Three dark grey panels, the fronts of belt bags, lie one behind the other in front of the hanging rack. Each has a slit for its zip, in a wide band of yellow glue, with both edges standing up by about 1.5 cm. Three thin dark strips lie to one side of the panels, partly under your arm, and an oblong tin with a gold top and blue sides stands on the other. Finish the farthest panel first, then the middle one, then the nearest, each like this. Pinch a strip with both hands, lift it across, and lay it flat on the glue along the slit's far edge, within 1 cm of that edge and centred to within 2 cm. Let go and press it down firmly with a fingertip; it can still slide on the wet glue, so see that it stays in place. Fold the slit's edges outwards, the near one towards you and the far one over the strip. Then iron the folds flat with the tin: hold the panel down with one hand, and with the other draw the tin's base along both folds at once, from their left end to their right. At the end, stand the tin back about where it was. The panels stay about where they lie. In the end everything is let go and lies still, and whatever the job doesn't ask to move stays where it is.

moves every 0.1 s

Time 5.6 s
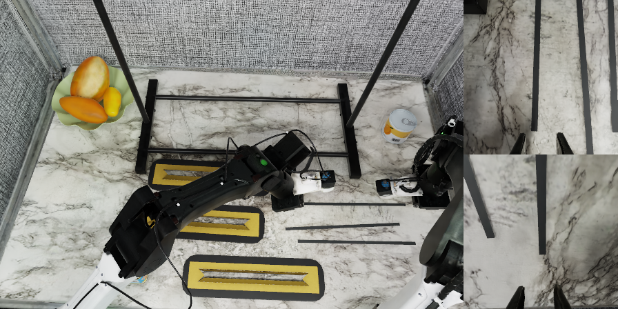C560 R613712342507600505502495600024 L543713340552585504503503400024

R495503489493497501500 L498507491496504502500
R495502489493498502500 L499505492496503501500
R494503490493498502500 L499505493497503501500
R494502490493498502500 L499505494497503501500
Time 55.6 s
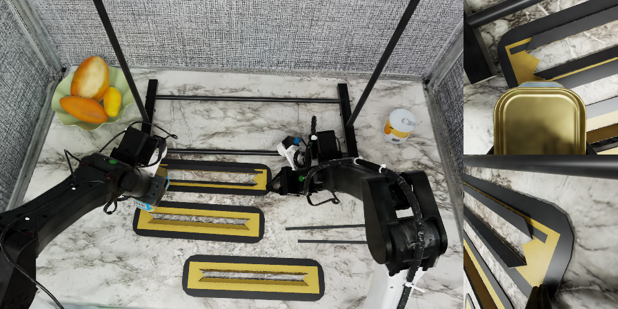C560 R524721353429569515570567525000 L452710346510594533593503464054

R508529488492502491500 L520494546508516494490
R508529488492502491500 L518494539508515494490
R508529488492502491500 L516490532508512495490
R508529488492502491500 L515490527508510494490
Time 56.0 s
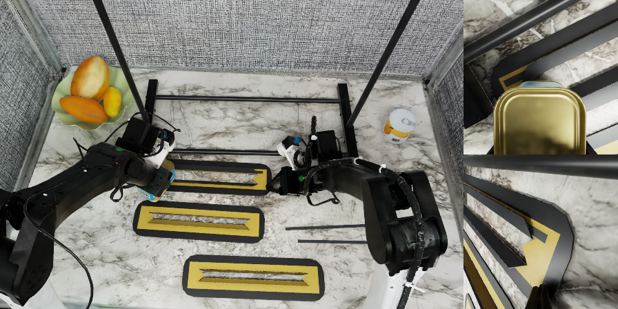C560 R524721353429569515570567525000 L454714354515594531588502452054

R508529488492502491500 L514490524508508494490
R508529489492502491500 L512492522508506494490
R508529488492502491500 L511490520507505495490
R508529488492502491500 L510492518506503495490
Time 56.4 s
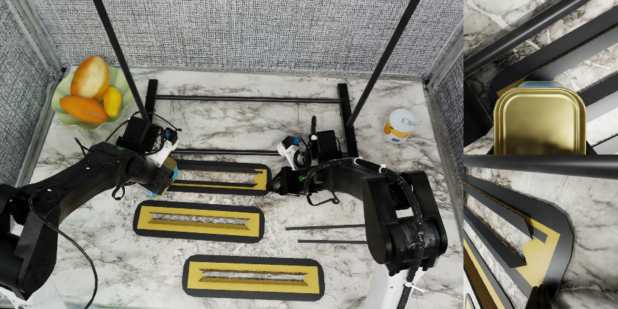C560 R524721353429569515570567525000 L455716357517593532586502448054

R508529488492502491500 L509494515506502495490
R508529488492502491500 L509496515505502495490
R508529488492502491500 L508496513505502496490
R508529488492502491500 L507497511504502496490
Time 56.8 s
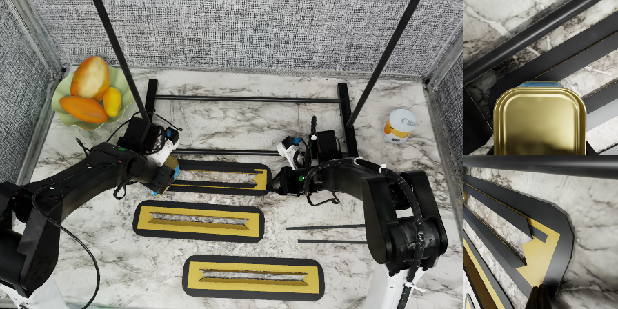C560 R524721353429569515570567525000 L456717358518592534585503447054

R508529488492502491500 L507498509504501496490
R508529489492502491500 L506498508503501496490
R508529489492502491500 L506497507502501497490
R508529488492502491500 L505497506502501497490
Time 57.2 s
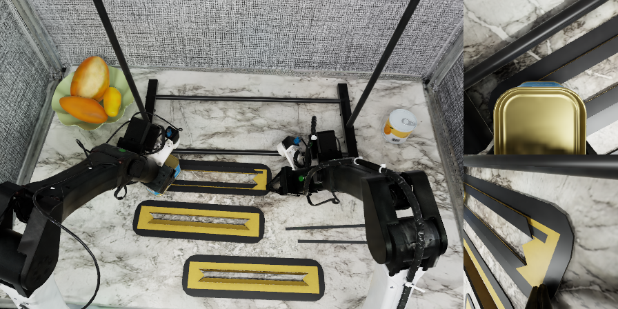C560 R524721353429569515570567525000 L456717359519592535585503447054

R508529488492502491500 L505497506501501497490
R508529488492502491500 L505497506501501497490
R508529488492502491500 L505497506501501497490
R508529488492502491500 L505497506501501497490
R508529488492502491500 L504497505
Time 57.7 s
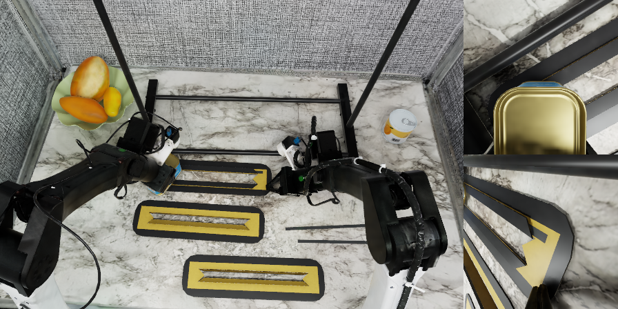C560 R524721353429569515570567525000 L456717359520591536585502447054

R508529488492502491500 L503497504
R508529488492502491500 L503497503
R508529488492502491500 L502497502
R508529488492502491500 L502497502
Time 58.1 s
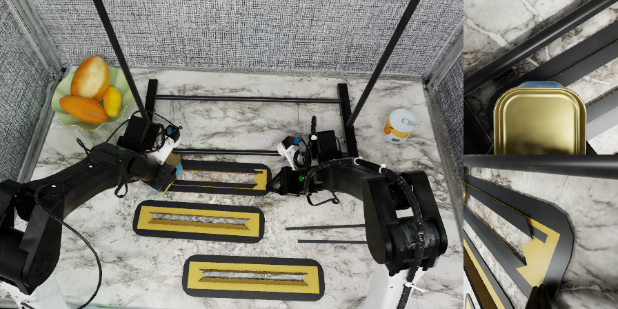C560 R524721353429569515570567525000 L457717360522591536584501447054

R508529488492502491500 L501497501
R508529488492502491500 L501497501
R508529488492502491500 L500497501
R508529488492502491500 L500497501
R508529488492502491500 L500497501
R508529488492502491500 L500498501
R508529488492502491500 L500498501
R508529488492502491500 L500498501
R508529488492502491500 L500498501
R508529488492502491500 L500498501
R508529488492502491500 L500498501
R508529488492502491500 L500498501
R508529488492502491500 L500498501
R508529488492502491500 L499502499500500501490
R508529488492502491500 L498508496498500502490
R508529488492502491500 L494520489495499503490
R508529488492502491500 L491532483492499505490
R508529488491502491500 L491538480490499505490
R508529488492502491500 L490543477488499506490
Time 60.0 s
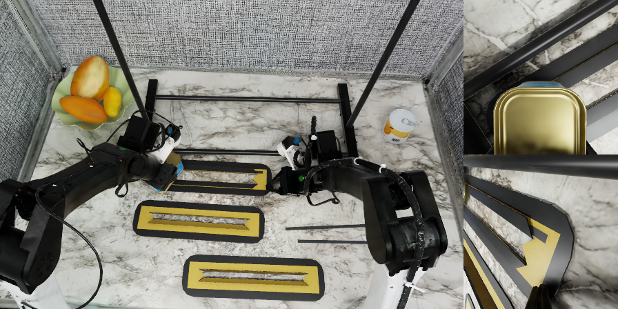C560 R524721353429569515570567525000 L458717361522590537584501446054

R508529488492502491500 L496543474487500506490
R508529488492502491500 L502543470486500506490
R508529488491502491500 L510544467485501506490
R508529488491502491500 L519543464484501505490
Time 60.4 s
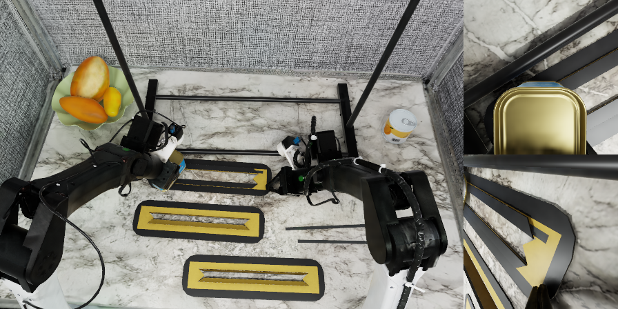C560 R524721353429569515570567525000 L460717363522589539584502446054

R508529488491502491500 L525542463483502505490
R508529488491502491500 L527542462483501505490
R508529488491502491500 L525542463483500505490
R508529488491502491500 L523540463483499506490
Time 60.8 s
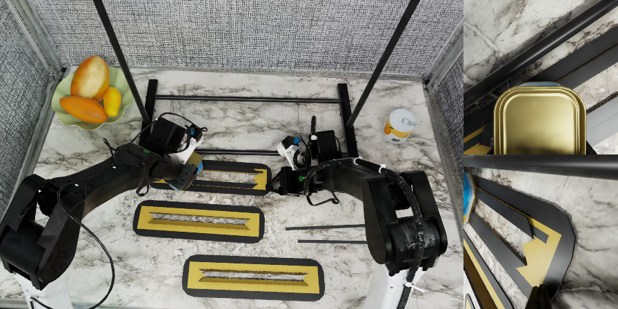C560 R524721353429569515570567525000 L472717362524589538582502443053

R508529488491502491500 L522541464483498506490
R508529488491502491500 L522540465483498507490
R508529488491502491500 L521542466484498507490
R508529488491502491500 L520543466484498508490
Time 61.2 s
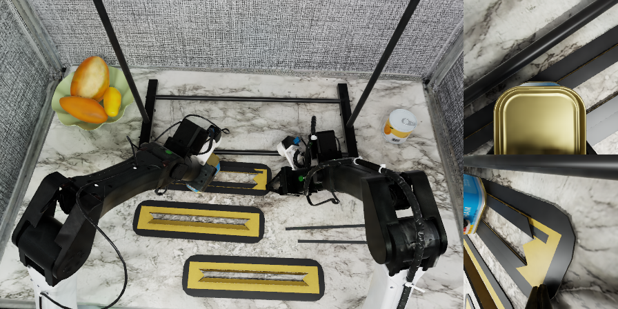C560 R524721353429569515570567525000 L483717361525589538582501443053

R508529488491502491500 L519544466484498508490
R508529488491502491500 L519545467484498509490
R508529488491502491500 L519545467485498509490
R508529488491502491500 L518546467485498509490
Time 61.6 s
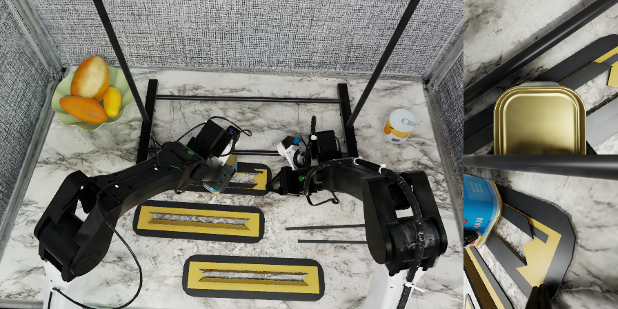C560 R524721353429569515570567525000 L495717361525589538582501443053

R508529488491502491500 L517547467485498509490
R508529488491502491500 L517548468485498510490
R508529488491502491500 L515549469485498510490
R508529488491502491500 L512549469485498510490
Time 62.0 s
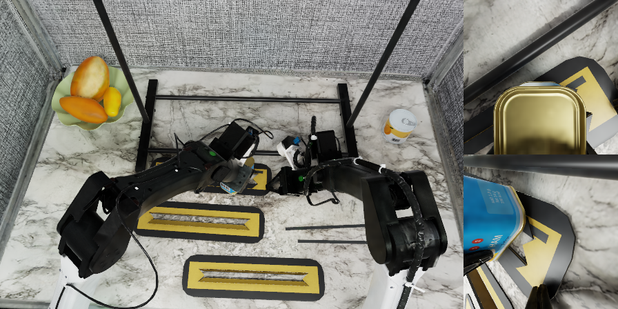C560 R524721353429569515570567525000 L506717361526589538582501443053

R508529488491502491500 L505548469485498510490
R508529488491502491500 L500547469486498511490
R508529488491502491500 L497549469486498511490
R508529488491502491500 L497551470486499511490
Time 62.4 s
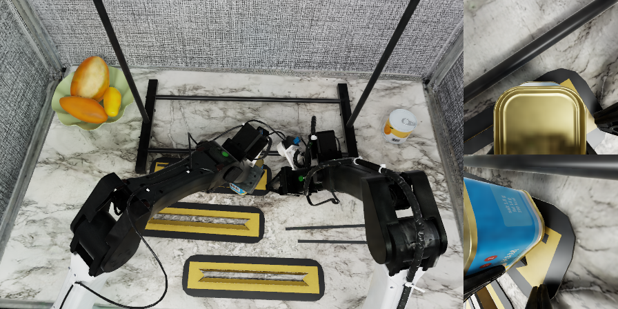C560 R524721353429569515570567525000 L510717361525589538583501444053

R508529488491502491500 L496551470486499510490
R508529488491502491500 L495552470486499510490
R508529488491502491500 L492553470486499510490
R508529488491502491500 L493553470486500511490
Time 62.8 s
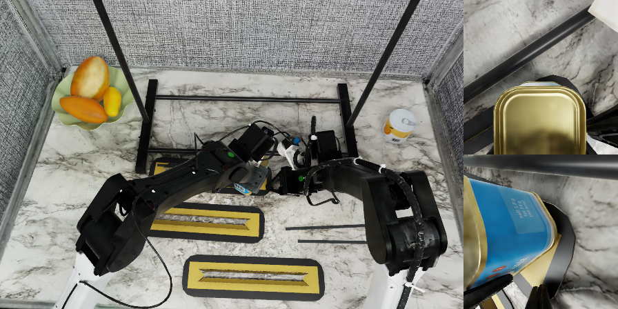C560 R524721353429569515570567525000 L513717361525589538583501444053

R508529488491502491500 L494553470486500511490
R508529488491502491500 L493554470486500511490
R508529488491502491500 L490554470486500510490
R508529488491502491500 L487554470486500510490
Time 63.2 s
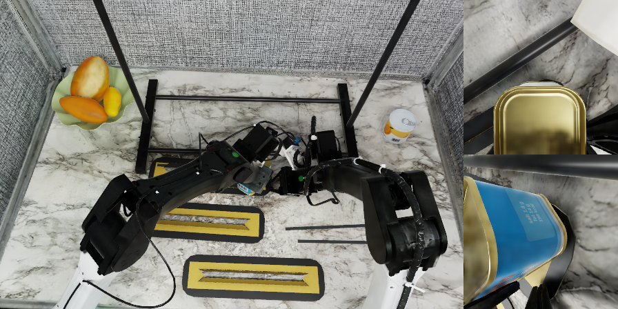C560 R524721353429569515570567525000 L516717361525589538583501444053

R508529488491502491500 L487554470485500510490
R508529488491502491500 L487555470485500510490
R508529488491502491500 L500500500500500500490
R508529488491502491500
R508529488491502491500 L500502499
R508529488491502491500 L501502497
R508529488491502491500 L502502497
R508529488491502491500 L501502498
R508529488491502491500 L500502498
R508529488491502491500 L500502499
R508529488491502491500 L500502499
R508529488491502491500 L500502499
R508529488491502491500 L500502499
R508529488491502491500 L500502499
R508529488491502491500
R508529488491502491500
R508529488491502491500
R508529488491502491500
R508529488491502491500 L500502499
R508529488491502491500 L499502499
R508529488491502491500
R508529488491502491500
R508529488491502491500
R508529488491502491500
R508529488491502491500
R508529488491502491500
R508529488491502491500
R508529488491502491500
R508529488491502491500
R508529488491502491500
R508529488491502491500
R508527489492502492500 L498497500
R508526489492501492500 L496493500
R507522491493501493500 L490481498500498500490
R506519492494501494500 L484469496499496500490
R505516493495501495500 L474463488499492501490
R504512494496500496500 L467457482500489500490
R504511495497500496500 L469454483502488498490
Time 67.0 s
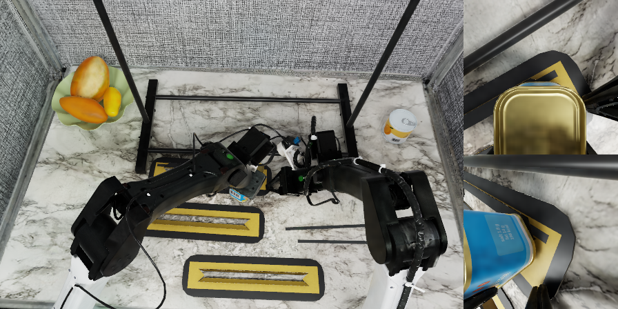C560 R524721353429569515570567525000 L510716355521592534584501446053

R503508496497500497500 L468454486505487497490
R503505497498500497500 L467460486506487497490
R502503498499500497500 L463467482506487498490
R502502498 L474471490506490498490
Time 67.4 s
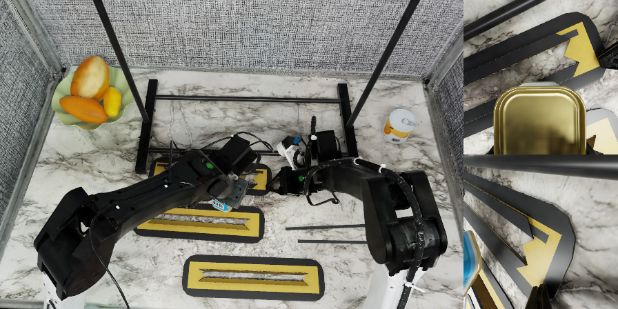C560 R524721353429569515570567525000 L498710345516593534590501456053

R502499498 L476471492507490497490
R502495498499500498500 L474472490508490496490
R502491499 L466475483507490497490
R502491499 L474474490507492497490
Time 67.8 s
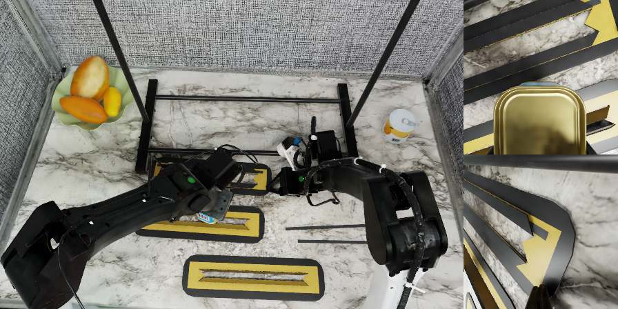C560 R524721352429569514570567524000 L490709338513593534592501461053

R501487501 L477474492508492497490
R500483503 L474477490508491497490
R500479505503499499500 L465481483507490498490
R500479507504499499500 L473481489506492498490
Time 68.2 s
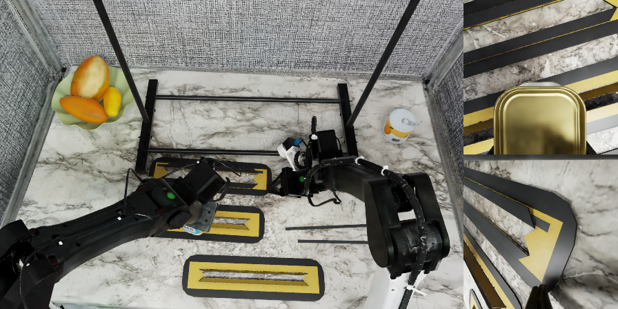C560 R524719351430570512571567522000 L480707330512593536594501467053

R499481507504499499500 L474481491507491498490
R499484506504499500500 L472483489507491499490
R499485505503499500500 L464487482506490500490
R499485506504499500500 L471486488505492500490
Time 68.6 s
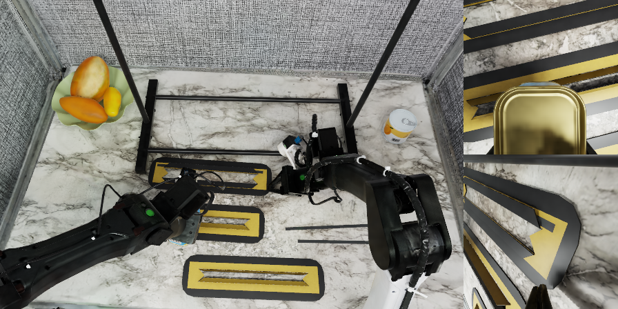C560 R524718351430570512571567522000 L472706323510592538596500473053

R499485506504499500500 L471487488505491500490
R499486507504499500500 L468490486505491500490
R499486507504499500500 L461493480505490501490
R499487507505499500500 L469491486505491501490
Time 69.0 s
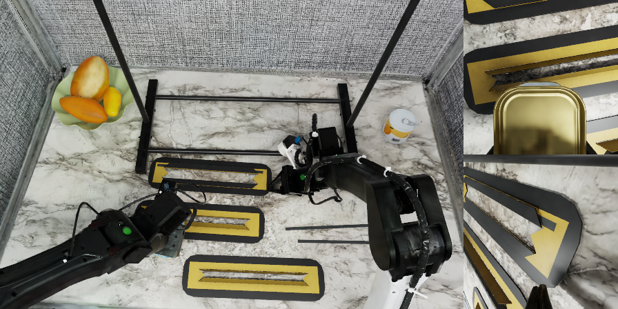C560 R524717351430570512571567522000 L464706316509592539598500478053

R499487507504500500500 L470493487505490501490
R499489506504500500500 L467498486504489501490
R499493505 L461501480504488502490
R500498502 L468499486504489502490
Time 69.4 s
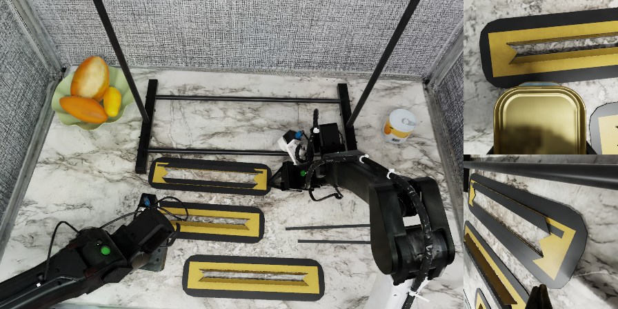C560 R524714353430570515571566525000 L455708309506592539599499486053

L473501490504489502490
L476504494504488502490
L476507493504489503490
L479505495504489502490
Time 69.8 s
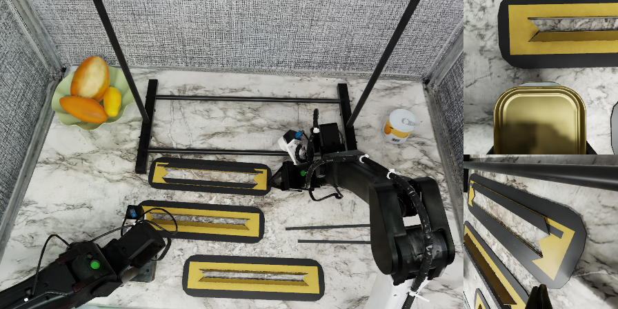C560 R524714353430570515571566525000 L450712304503592539600500493053

L484499499504491502490
L488499503505493502490
L490500505505494502490
L491503505505495502490
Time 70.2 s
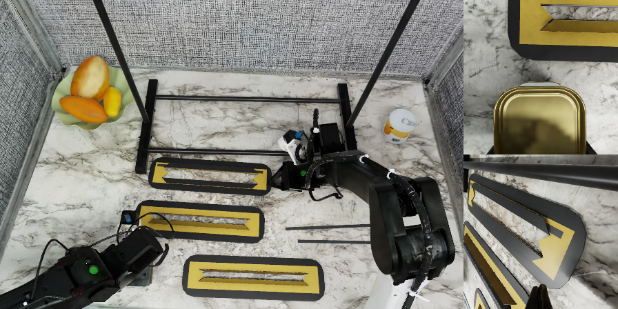C560 R524714353430570515571566525000 L448714302501592538600500498053

L492502506505496502490
L494501507506496501490
L495500508506496501490
L495501508506496502490
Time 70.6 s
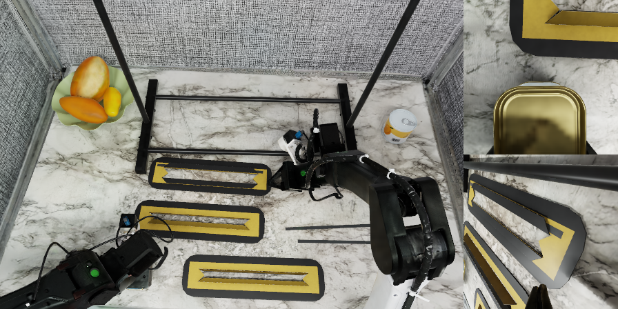C560 R524714353430570515571566525000 L447717302500592538600500499053

L496498508505497502490
L496497508505497502490
L495495508505497502490
L495495507505497502490
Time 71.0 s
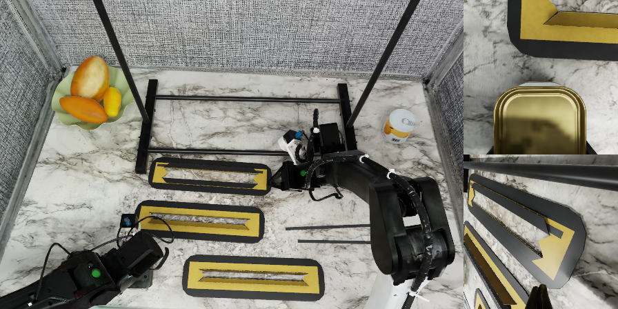C560 R524714353430570515571566525000 L447717302501592539600499499053

L494495507505497503490
L494495507504497503490
L494496506504498502490
L496496504503499502490
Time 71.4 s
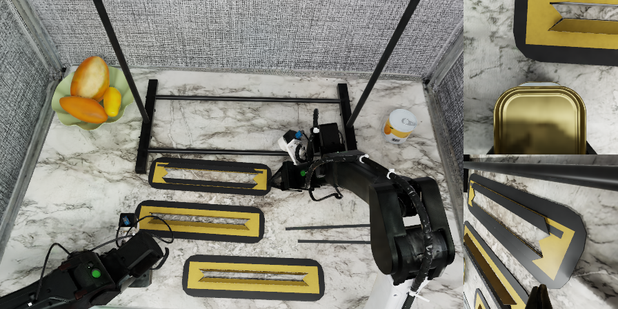C560 R524714353430570515571566525000 L446717303499591541600501501053

L498497502
L499498501
L499498501
hold
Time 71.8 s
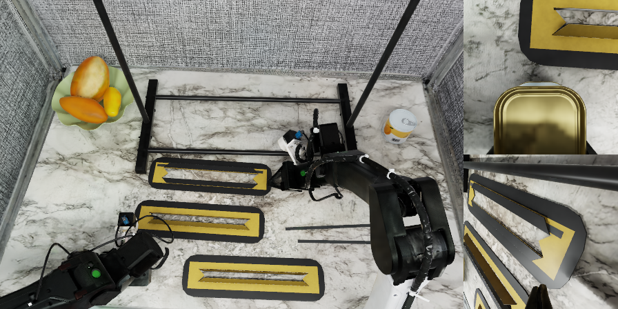C560 R524714353430570515571566525000 L446716304497590543600502501053

hold
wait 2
L501502500
L502505500
L502508500
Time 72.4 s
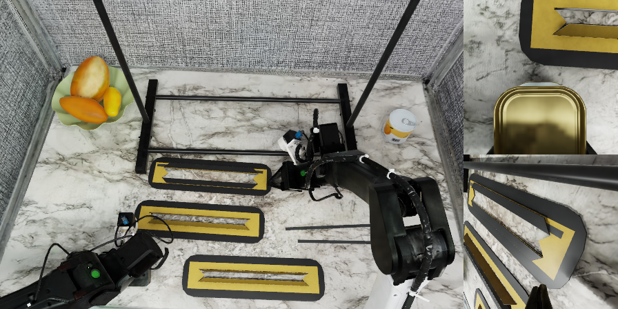C560 R524714353430570515571566525000 L446716304497590543600502501053

L501509500
L500509499
L500507499
L500506500499500500523
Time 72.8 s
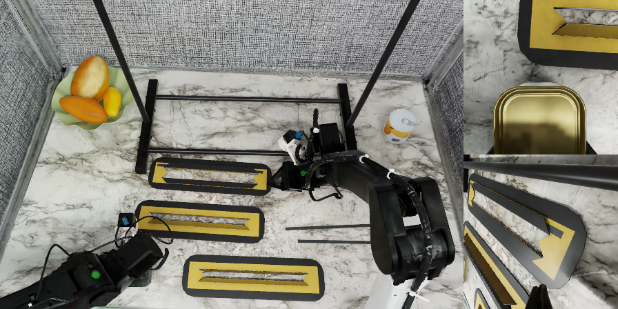C560 R524714353430570515571566525000 L446717304498590543600502501056

L500506500499500500523
L500506499499500500516
L498507496
L497507495
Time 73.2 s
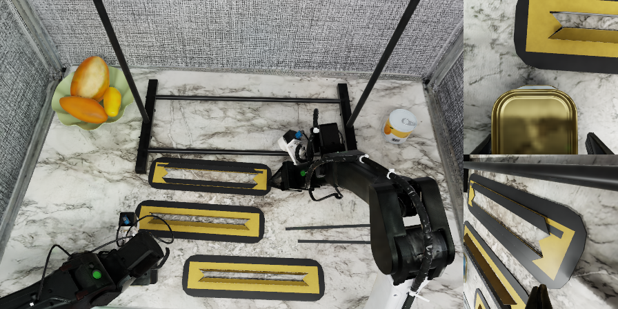C560 R524714353430570515571566525000 L447717305499590545600500501075

L497505496
L498503498
L499501498
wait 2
L500495499
L500490499
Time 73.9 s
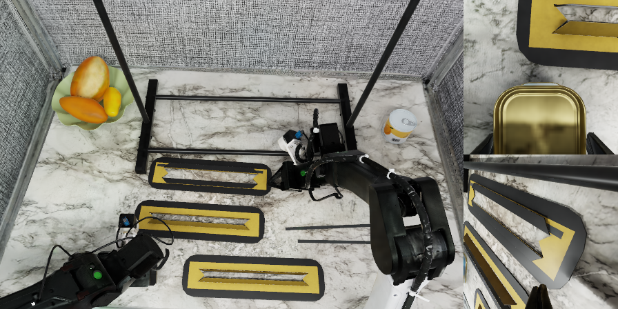C560 R524714353430570515571566525000 L445718304497590543600502501075

L501476499
R500500499500499499500 L504461501
R503498498501495497500 L508456503500505498500
R505496498502491494500 L507462501499510499500
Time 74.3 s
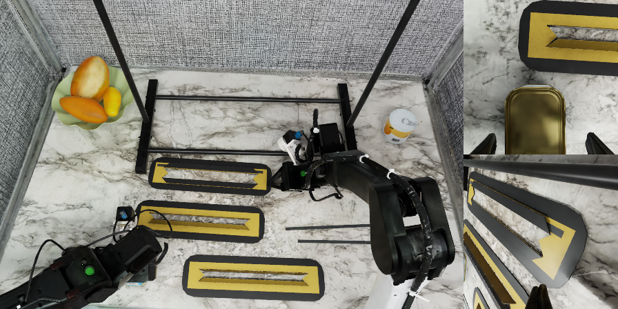C560 R524714352430570514571565527000 L447709305500590544600501500075

R511493496503486490500 L510476498498517501500
R517491495503482487500 L515484499498521502500
R528493488503479485500 L528488504498525501500
R536496482501478484500 L538488508499526499500
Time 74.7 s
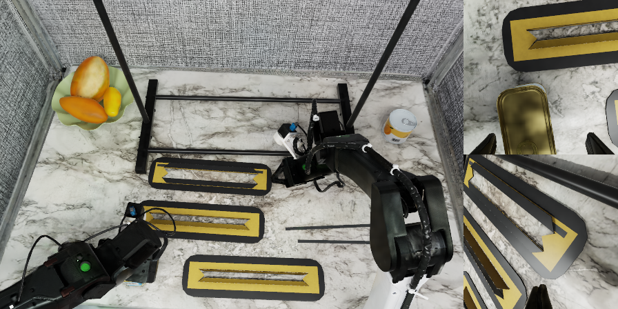C560 R528710353436576508571555545000 L451705305504591541598504482075

R544499477500478484500 L548489511500527498500
R548500475499479484500 L554488512501526496500
R539501477499482488500 L548488511501521496500
R538500477498483489524 L549488512502520495492
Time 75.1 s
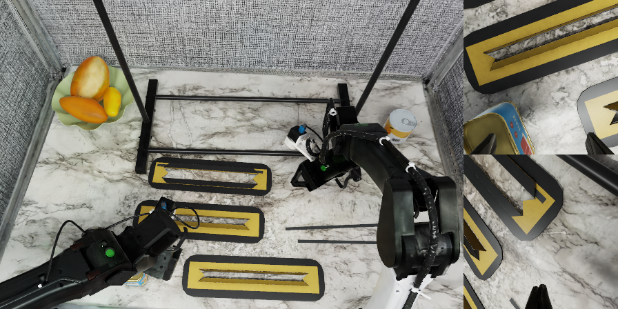C560 R539709351445584502569544558000 L461705308511592537593504463075

R539499478499483489524 L551489512502519495492
R540497480499484489514 L552490512502519495484
R543496480500484489500 L555490513501519495484
R543495479500484489500 L555490513501519495484
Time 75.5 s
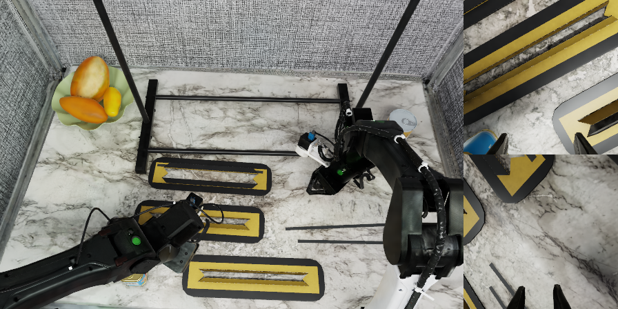C560 R552710347455589496562534570023 L475705311517593534584504447052

R544494478500483489500 L557490513501520495484
R545492478500483489500 L558492512501520495484
R545490479501483489500 L557493511501520495484
R545489479502483489500 L557494510501520495488
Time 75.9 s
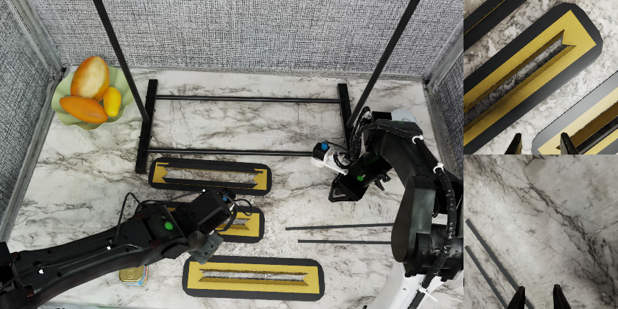C560 R563711343464593492555528579023 L488706315522593530576503435031

R532488482501487492500 L543493507501515495493
R532488482501487492500 L543493507501515495500
R534489479500486492500 L545494508501516495500
R539490477500485491500 L552496509501518496500
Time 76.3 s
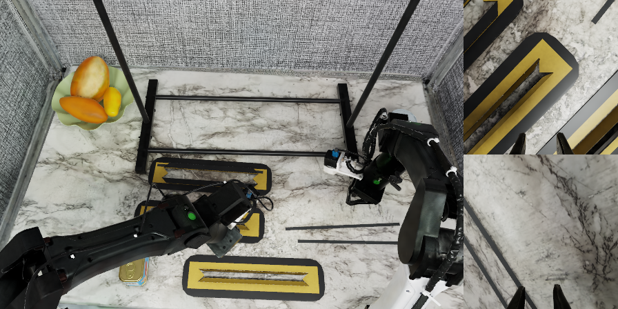C560 R575711341474596492545519587023 L501706319527592527565503424024

R543491475500484490500 L555499508500520496500
R542492474500483489500 L555500507500521496500
R537493475500484490500 L549499506499520497500
R537494476500482489500 L547501505499522497500
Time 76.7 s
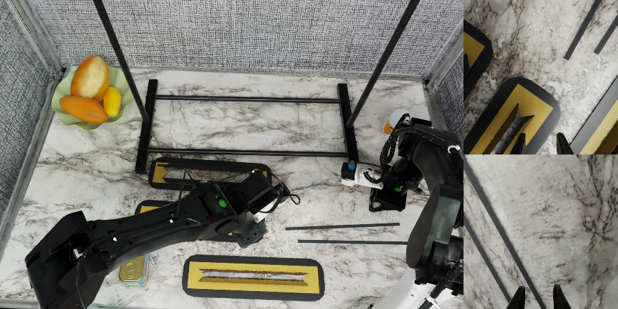C560 R587711337485598492533513593023 L515708324533592522551502414024

R537495480502482488500 L543502503499522498500
R532495483502484489500 L537503501499520498500
R528496485502484489500 L532504499498520499500
R524496488502485490500 L527504497498519499500
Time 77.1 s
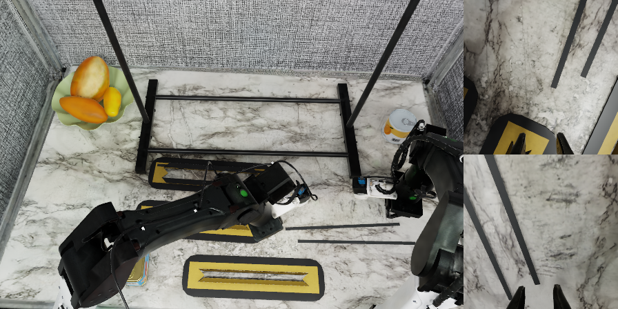C560 R596711334496600494519507598023 L525710326536592516536502407024

R522496488501486491500 L525504497498518498500
R519495489501489492500 L520504496498515498500
R516495490501490492500 L518504496498515498500
R513496491501491492500 L516503497498514498500
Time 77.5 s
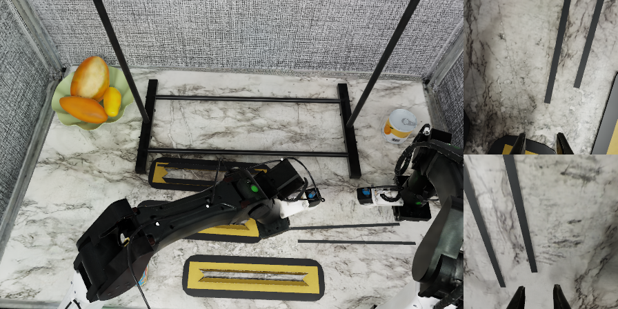C560 R601712333503600496507504600023 L530712326537592510523502403024

R511496491501491493500 L515503498498514498500
R511496492501492493500 L514503497498514498500
R510495492501493494500 L513502496498512498500
R510495492501494494500 L511503497498511498500
